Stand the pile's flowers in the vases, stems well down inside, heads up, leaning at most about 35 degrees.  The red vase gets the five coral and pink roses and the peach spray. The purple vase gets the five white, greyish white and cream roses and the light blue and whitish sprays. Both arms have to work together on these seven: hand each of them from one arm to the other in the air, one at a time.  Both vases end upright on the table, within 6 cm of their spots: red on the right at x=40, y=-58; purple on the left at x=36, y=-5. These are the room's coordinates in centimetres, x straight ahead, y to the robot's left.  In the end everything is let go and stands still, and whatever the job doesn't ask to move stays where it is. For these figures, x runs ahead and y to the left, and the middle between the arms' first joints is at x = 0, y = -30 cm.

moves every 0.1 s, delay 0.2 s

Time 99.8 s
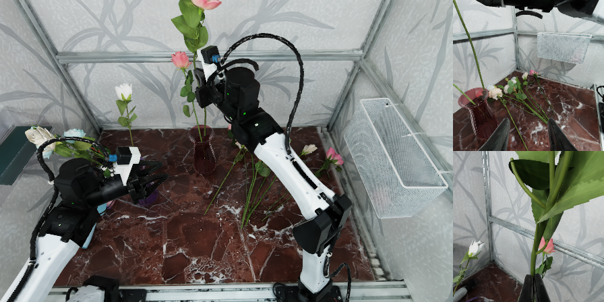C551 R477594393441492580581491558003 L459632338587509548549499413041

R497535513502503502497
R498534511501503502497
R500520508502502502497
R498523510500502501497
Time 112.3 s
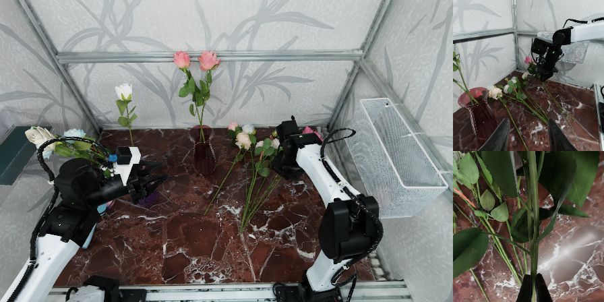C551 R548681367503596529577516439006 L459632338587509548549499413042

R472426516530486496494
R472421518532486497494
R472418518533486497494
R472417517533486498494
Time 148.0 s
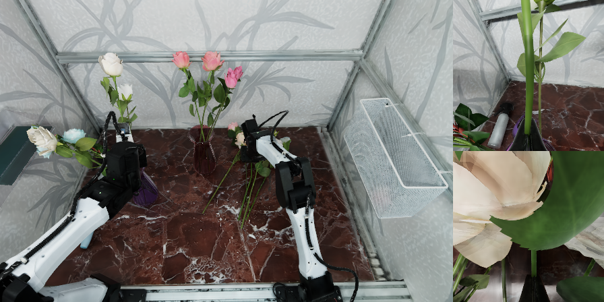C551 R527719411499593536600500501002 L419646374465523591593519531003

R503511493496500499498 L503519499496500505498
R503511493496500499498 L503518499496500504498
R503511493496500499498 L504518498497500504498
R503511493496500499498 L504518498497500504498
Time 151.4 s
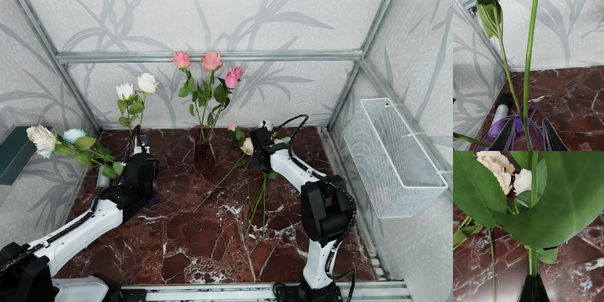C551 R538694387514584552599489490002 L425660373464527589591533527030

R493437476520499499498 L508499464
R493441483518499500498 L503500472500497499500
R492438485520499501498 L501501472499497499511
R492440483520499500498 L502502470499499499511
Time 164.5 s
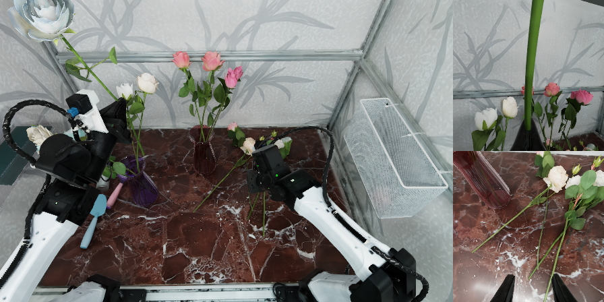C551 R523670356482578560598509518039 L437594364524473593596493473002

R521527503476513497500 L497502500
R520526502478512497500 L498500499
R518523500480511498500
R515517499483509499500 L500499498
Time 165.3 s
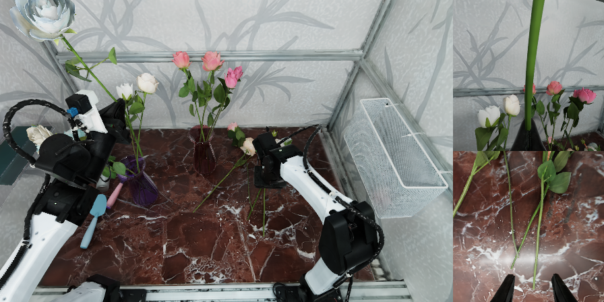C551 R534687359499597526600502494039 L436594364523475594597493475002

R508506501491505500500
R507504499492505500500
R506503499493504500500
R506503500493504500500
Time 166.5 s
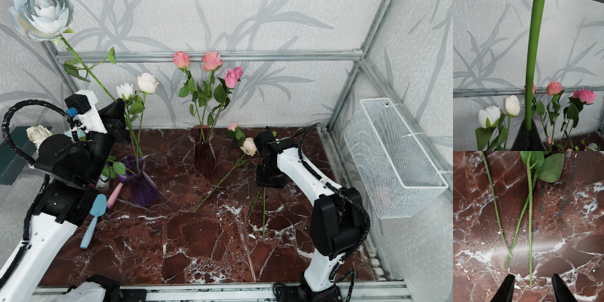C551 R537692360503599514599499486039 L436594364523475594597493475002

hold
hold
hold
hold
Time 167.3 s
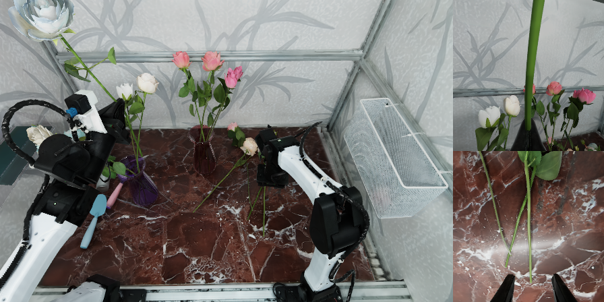C551 R538691360503599512599499485039 L436594364523475594597493475002

R500522510496499500489 L489504503500490500499
R500529514495499501500 L485507504499486499499
R499534518494498502500 L480510505499481500499
R499537520494498503500 L476514507498477500499
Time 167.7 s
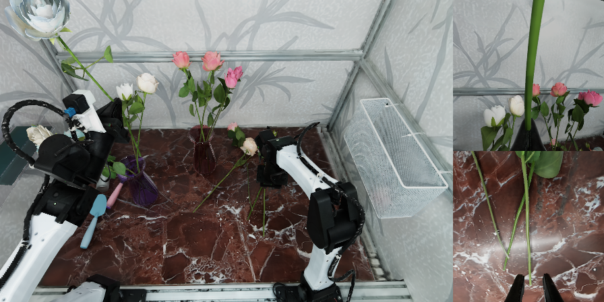C551 R538696361503600507599498484021 L433594364517474595598492480002

R498535517496497503500 L471515508498474500499
R497532513498497502500 L469516509498472500499
R496527509500497502500 L470518510498473501499
R497525506501497501500 L472519509497474501499
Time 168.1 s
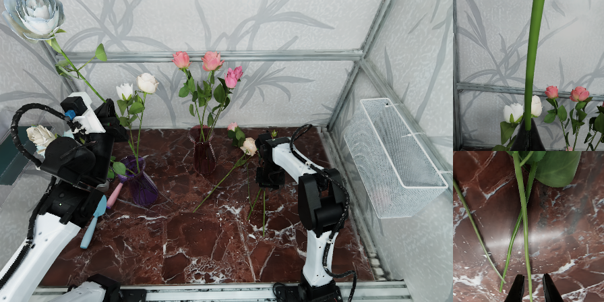C551 R539708365502600498599498483021 L427595365497474597599489501002

R498525502501497501500 L478528507497478501499
R500527498 L483536505498482501499
R500524497 L489545503498488502499
R500521498 L495547503498493502499
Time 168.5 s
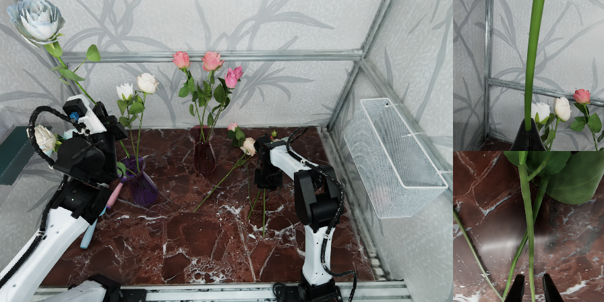C551 R538715368501600499599499484021 L418602367471476593596487527002

R500514498 L499545502499497502499
R500510497 L500543501
R501508496 L501543502499500502499
R501508495 L501543504498500502499
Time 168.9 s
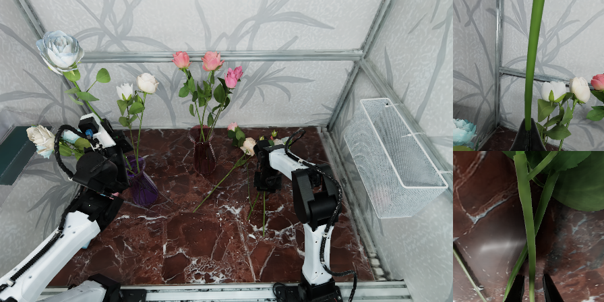C551 R538719368500600499599499484021 L416618368466479591594489533002

R501508494 L501530504
R501508494 L501533507496500501499
R501506495 L500537508494501501499
R501506495 L500535507494501501499
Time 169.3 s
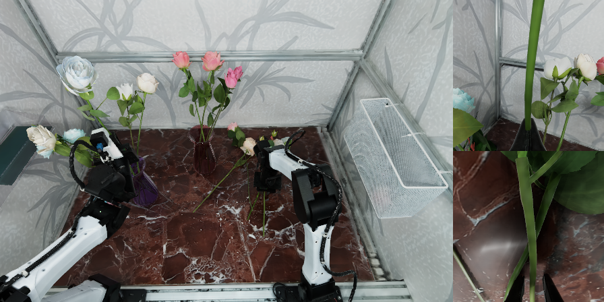C551 R538719368500600500599500485021 L416628368466480592594490533002

R501506495498499500479 L500543510491501501499
R501506495498499500479 L500549512488500502499
R501506495498499500493 L500554514485501503499
R500506495 L501554513484501502499
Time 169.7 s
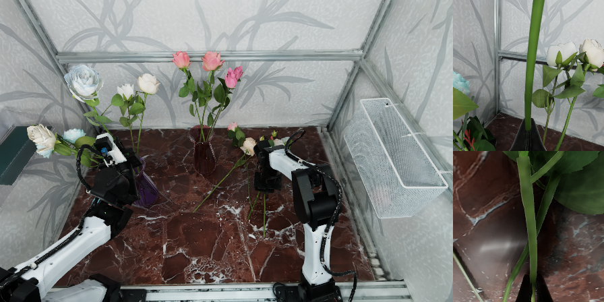C551 R538719368500600500599500485005 L416636370466484593594490533002

R500506495 L502548512484502501499
R501506495 L504546511484502501499
R501496494501499499497 L504540509486502501499
R501486494504500499497 L504534507488502501499
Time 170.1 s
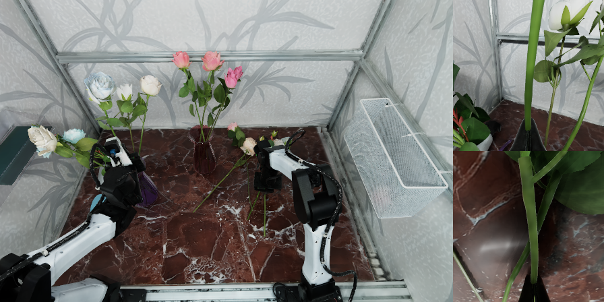C551 R538719368500600500599500486003 L416648374465494593594496535002

R502471492508501498498 L503524505492502500530
R503457493512502497497 L502517503494502500530
R504445497516503497498 L501513502495502501520
R502438498520503497497 L501513502495502501500
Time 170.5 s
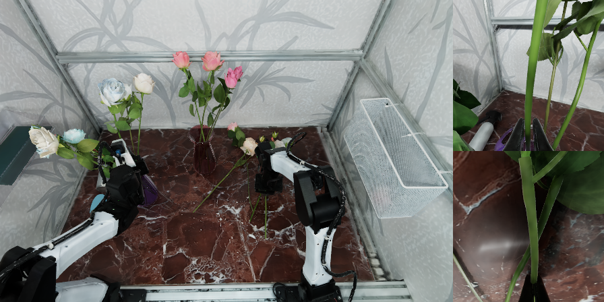C551 R539717365501600502599500486003 L416655375466502594594498534030

R501439496521504496498 L501512502496501501500
R502443492520504496497 L500511502496501501500
R502456495515504496498 L500510501496501501500
R501457494517504496498 L502508493497501501500
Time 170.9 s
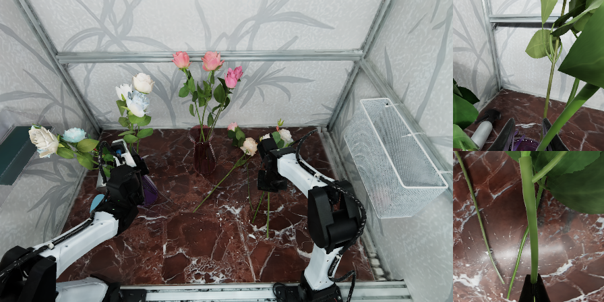C551 R539701363502598519599501485003 L417656375466503594594498534030

R499456491520504495498 L505505486
R498456489521503496498 L506502482
R496448492525503497498 L510498471
R496445494528504497498 L511498462
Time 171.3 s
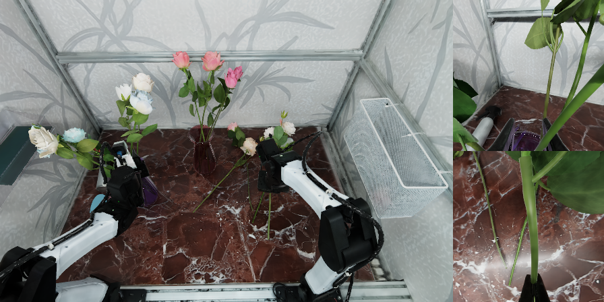C551 R539694358505596528599499485003 L417658374467506594595500533030

R496453495525504497498 L509498463
R496451494526504497498 L509495464500501500511
R497449494528504498498 L511495465499505501511
R498453495525504498498 L511497470499506501506
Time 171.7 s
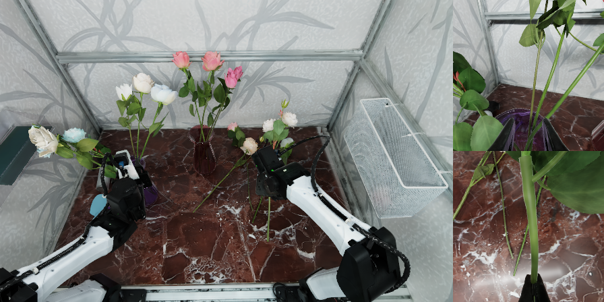C551 R536681353508587548599499487003 L422656363471505596596499529035

R494448495527503500498 L512495477498511502500
R492446497529502501498 L513496485497515503500
R492454498525501501498 L514499490497515503500
R488452499526498504498 L519496491497519503500
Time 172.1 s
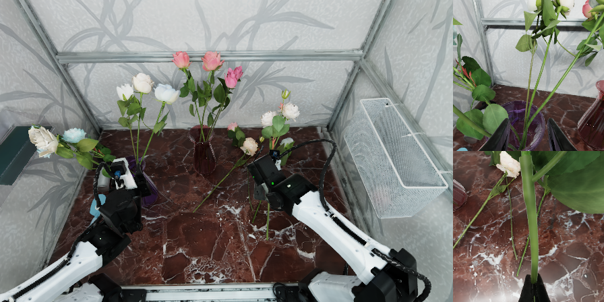C551 R533672349508578562599498489003 L426653356479504598598498521041

R483450501527495505498 L523494491497523503500
R485458502523496505498 L518494493498518503500
R480457505523492507498 L521487491500521502500
R475457508522489508498 L525482490501524502500
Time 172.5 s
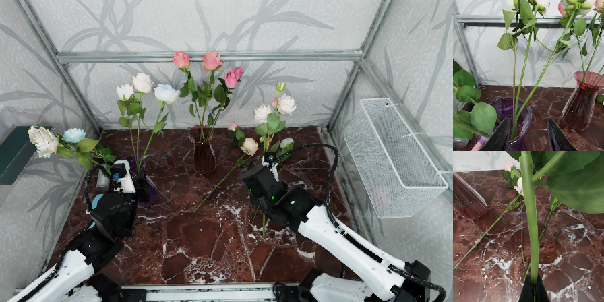C551 R528664346503566575600500497003 L430652353496507600600499504041

R466457508523483509498 L527477488501528502500
R460454509523480511498 L529473486502530502500
R456453508523477512498 L532474484502531502500
R453452507522476513498 L534477483501532502500
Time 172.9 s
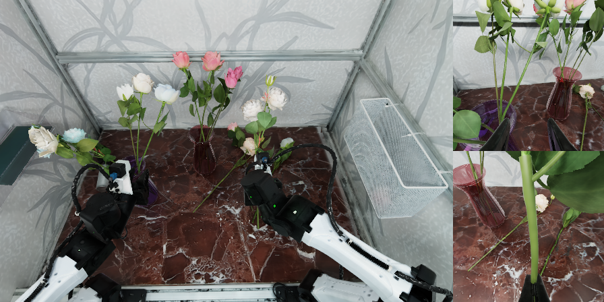C551 R520659348488553584599502512003 L436648351520508598598498481041

R451450505522474514498 L534479482501533502500
R451448504522474514498 L533477481502533502500
R451449504523473514498 L533476480503534502500
R451450504522473514498 L534476479503534502500
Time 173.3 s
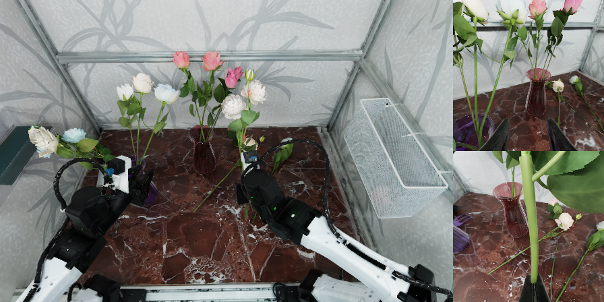C551 R507653350465541584593506536003 L443643347545509589589497455041

R454452503521474514498 L532478479503532502500
R460451502520477513498 L529479479504529501500
R467452500519480513498 L524480480504525501500
R473454498518484512498 L519482483504521501500
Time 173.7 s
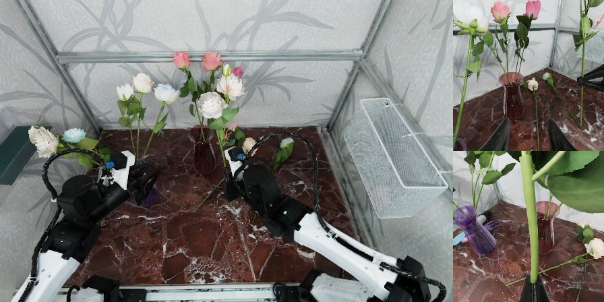C551 R495650352445530578583506556003 L450639344566510574575496434041

R478455498516487512498 L515482485505517501500
R482457498514489511498 L512483487506514501500
R486459498513491510498 L510485489506512501500
R489459499512492510498 L508486491505510501500
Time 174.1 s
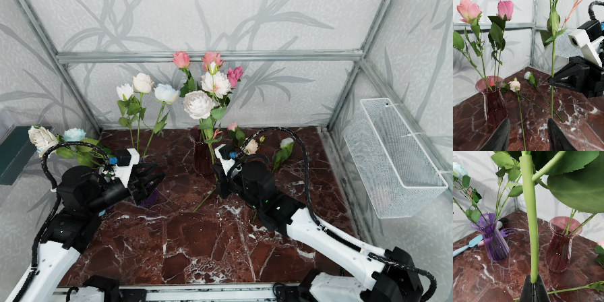C551 R487647352432522570573505569003 L455637341579511560561495421041

R490457499512493510498 L507486493505508500500
R491456499512494511498 L506486493505508500500
R491455499513494511498 L506487493505507500500
R493454499512496511498 L504487494506506501500
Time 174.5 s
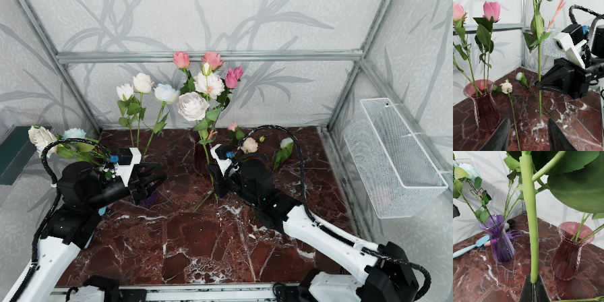C551 R484647352427519565567504574003 L457635340584511553554494416041

R496456499511497510498 L503488495506504501500
R498457499510498509498 L502489496506503501500
R500457499510499509498 L501490497506502501500
R500457500510500509498 L501490497505501500500
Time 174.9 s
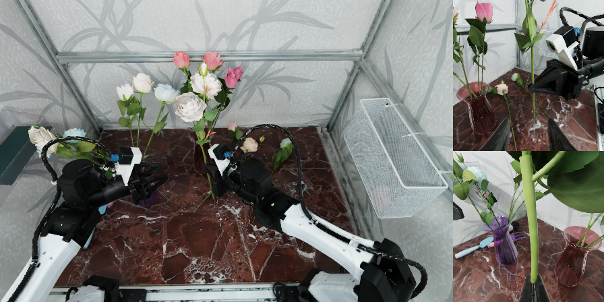C551 R482646352424517563564503577003 L458635339586511549550494414041

R500459500509500509498 L500490498505501500500
R501463500509500508498 L500491498505501500500
R501474499506500506498 L500492498504501500500
R502486498503500503498 L500495499503500500500
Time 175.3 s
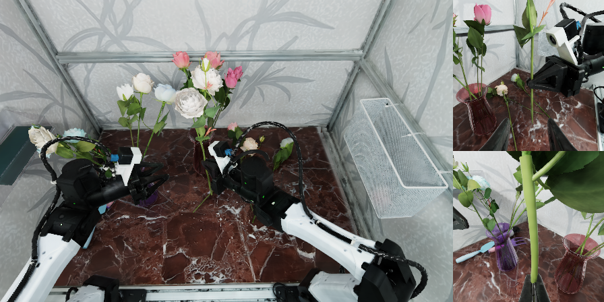C551 R481640352423511563564503577003 L458634339587510549549496413041

R502493498 L500497499
R502496498 L500498500
hold
hold
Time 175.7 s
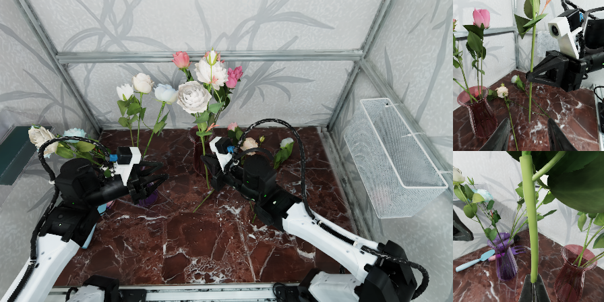C551 R482635352423505563563502577003 L459633338587509548549498413041

R500502500
R500503500
R500503500
R500503500
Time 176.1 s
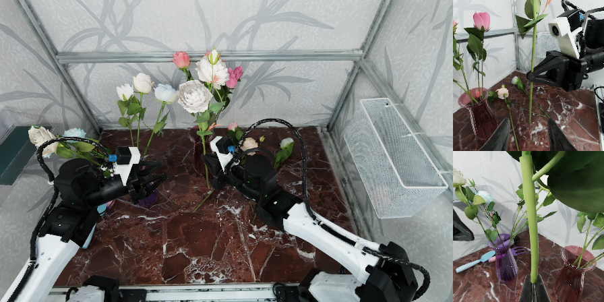C551 R482635352423505563563502577003 L458632338587509549549499413041

R500503500
R500503500
R500503500
R500503500
R500502500
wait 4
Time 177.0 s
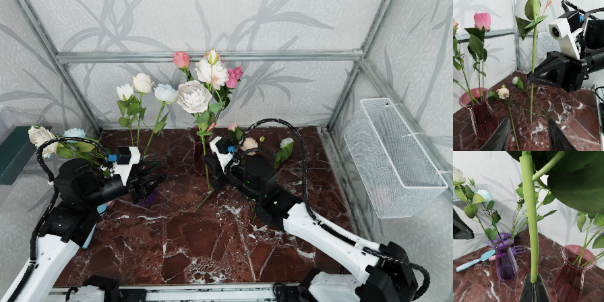C551 R482635352423506563563502577003 L458632338587509549549499413041

hold
L506497502500500500489
L512493505500500500489
L523485509500500500493
L530477514
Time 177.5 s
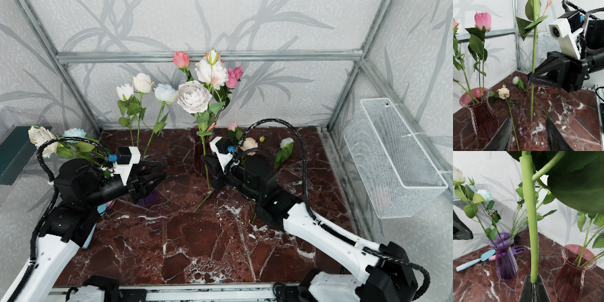C551 R482635352423506563563502577003 L460632338587509549549499413031

L522479512
L521479515502497500500
L524479516501497500500
L530477517
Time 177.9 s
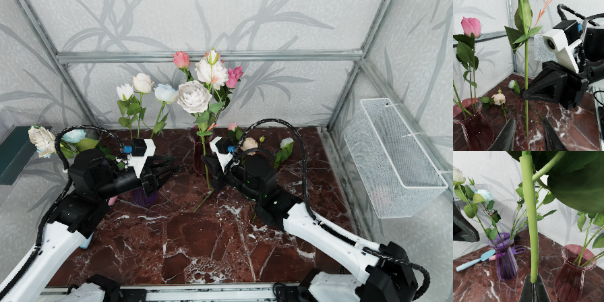C551 R482635352423506563563502577003 L468628341588509547547500412030

L533481519
L534486521500497500500
L526491517500497500500
L522494517500497499500
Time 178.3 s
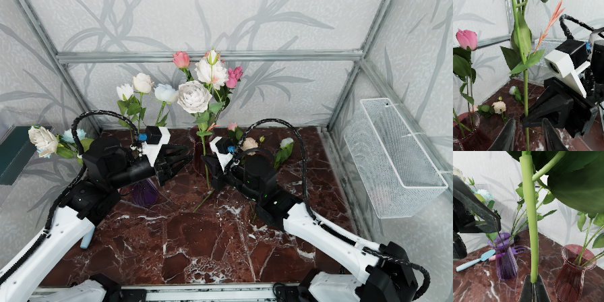C551 R482635352423506563563502577003 L478622345588509547547502412030

L520494516501497499500
L520492514501498498500
L518493512
L510493508501499498470
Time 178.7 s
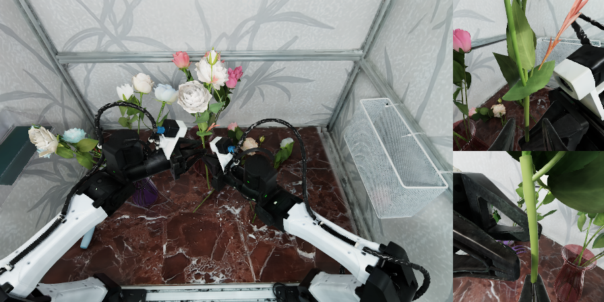C551 R482635352423506563563502577003 L486622351587511548548502412030

L506491505501499498470
L504491503501499498489
L504491502
L504491502
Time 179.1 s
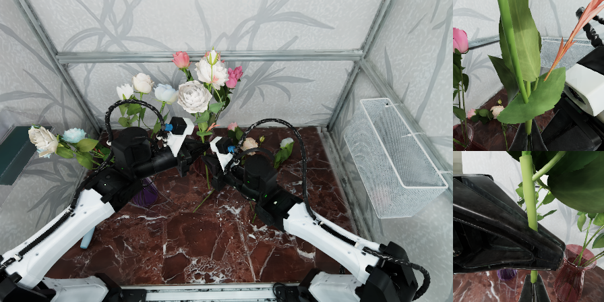C551 R482635352423506563563502577003 L488623352587511549549501413003

L504491502
R499500499500500500533 L503491502
R498501499500500500533 L502492501
R499502500500500500523 L501494500
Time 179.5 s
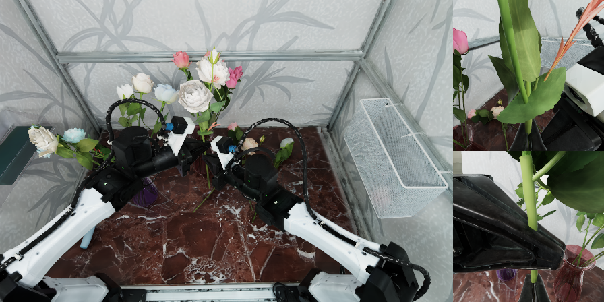C551 R482635352423505563564502577007 L488622352587511549549501413003

R499502500
R499502500 L499502500
R499502500 L500503500
R506503494 L500503500
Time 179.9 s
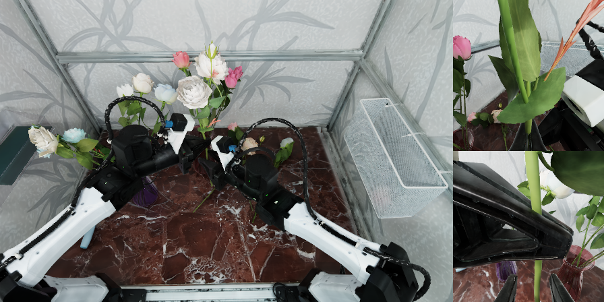C551 R482635352423505563564502577035 L489620353586509550550501413003

R513504488 L500503500
R526509481498501500505 L496501501500499500498
R535513477496502499505 L493499502
R534518479494503498500 L492498502500497500498
R531529491487507496500 L484493503500494500498
R527541503480511494500 L476488505500490500498
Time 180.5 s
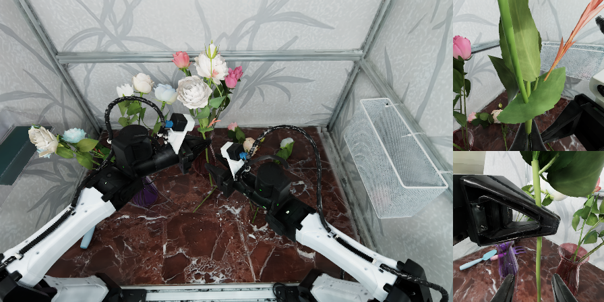C551 R491632345423501564564502577039 L489620353586509550550501413003

R524549513475514492500 L464481507500485500498
R524551516474516492500 L457475507499481500498
R520541513479514494500 L463477505499484500498
R518533513481514495500 L462480506498483500498
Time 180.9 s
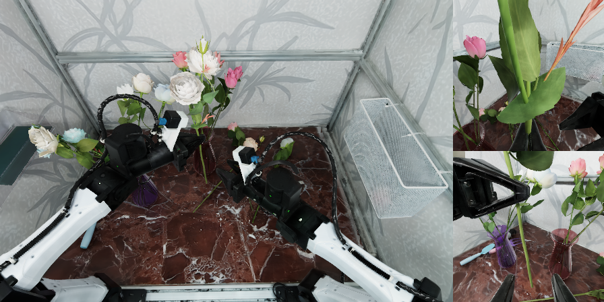C551 R497640345430515570571510569039 L482616355580508559559502419003

R518527514482513496500 L460485508497482501498
R518524514482513496500 L457487510496481501498
R520526514482514496500 L454484509496480501498
R520528512482514496500 L454481508497479501498
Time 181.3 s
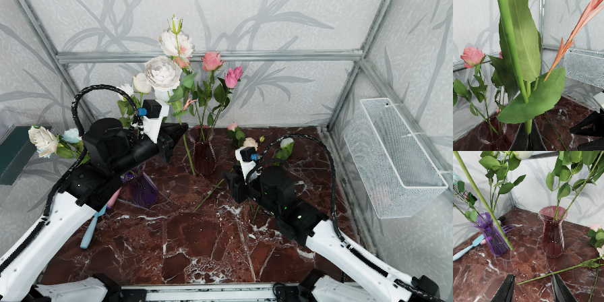C551 R501647349439528574579518559039 L471609358570507571572502430003

R520528511482514496500 L455482507497480501498
R521529512481514495500 L454483507496480501498
R522528512480515495500 L453485507496479501498
R520526510482514496500 L460489506496482500498
